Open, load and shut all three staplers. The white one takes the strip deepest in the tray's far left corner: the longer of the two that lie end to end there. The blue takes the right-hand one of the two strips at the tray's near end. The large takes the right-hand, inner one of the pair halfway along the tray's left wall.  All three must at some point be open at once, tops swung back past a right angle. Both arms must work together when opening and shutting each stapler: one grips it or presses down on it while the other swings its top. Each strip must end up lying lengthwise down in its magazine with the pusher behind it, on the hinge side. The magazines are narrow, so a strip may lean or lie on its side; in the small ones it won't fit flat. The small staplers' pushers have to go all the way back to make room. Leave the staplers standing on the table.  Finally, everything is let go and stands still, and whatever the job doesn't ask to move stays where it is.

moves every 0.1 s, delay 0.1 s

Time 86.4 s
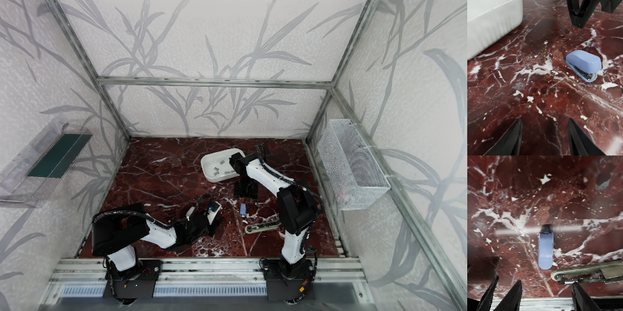C550 R515706347502599489600497495050 L486720336555552566576503435048

R501504492487502499500
R503506489490501499500
R503507489492500499500
R504509491493500499500
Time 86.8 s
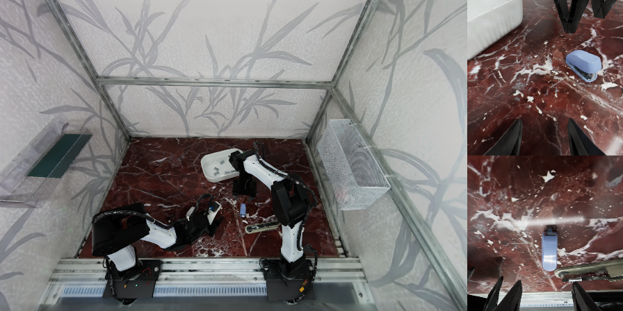C550 R514707348501598481600498493050 L486720336555552566576503435048

R504511492494500498500
R504513492494500498500
R504511492494500499500
R505509491494500498500
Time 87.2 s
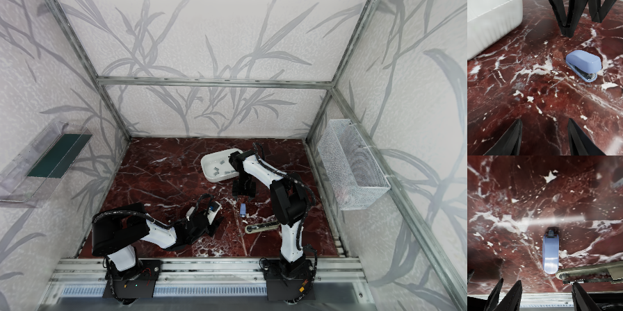C550 R513709348501598480600498493050 L486720336555552566576503435048

R505507491494500498500
R506507490494500498500
R506506490494500498500
R506506490494500498500
R506506491494500498500
R506506490494500498500
R506506490494500498500
R506506490494500498500
R506506491494500498500
R506506491494500498500
R505505491495500498500
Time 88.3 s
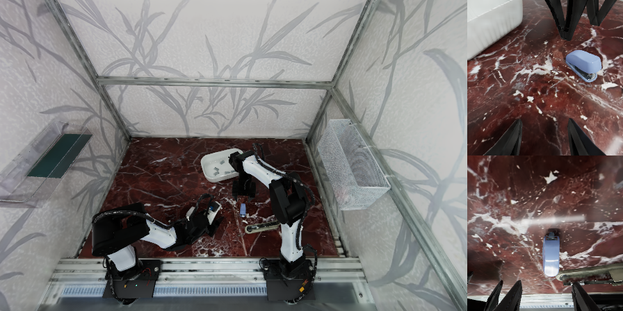C550 R513710348501598479600498493050 L486720336555552566576503435048

R505503491495500499500
R505503491495500499500
R505503491496500499500
R505503491496500499500
R504502491496500499500
R503501493497500499500
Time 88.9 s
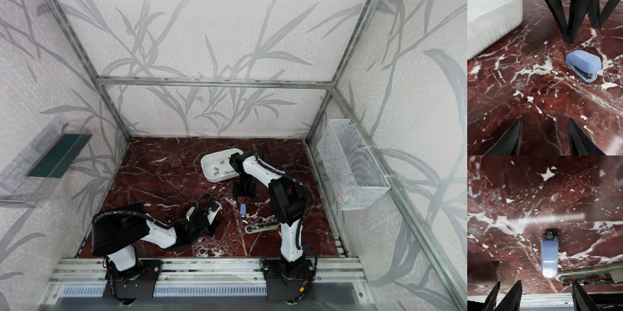C550 R514710347501598478600497493050 L486720336555552566576503435048

R503501494497500499500
R503501494497500499500
R503501494497500499500
R503501494497500499500
R503501493497500499500
R503501494497500499500
R503510491497501499500
R503519489497501499500
R503525489
R500525493
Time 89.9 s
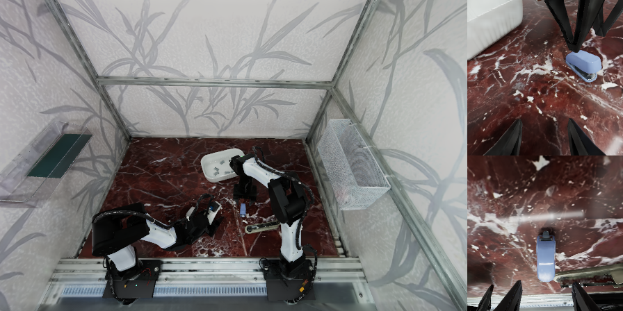C550 R515714344502597475600496493050 L486720336555552566576503435048

R498523497
R497521497
R498518498
R497512499
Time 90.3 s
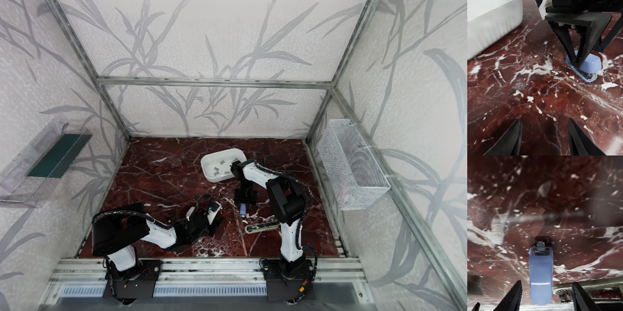C550 R516720343502597475600496493050 L486720336555552566576503435048

R497511498
R497510497
R498512495
R498512495
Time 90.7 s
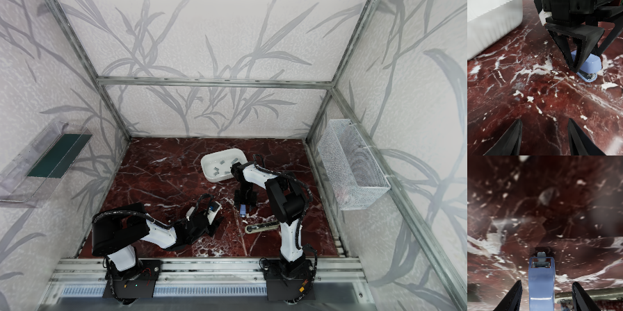C550 R516723343501597476600497493050 L486720336555552566576503435048

R498512495
R498510495
R498507495
R498504496
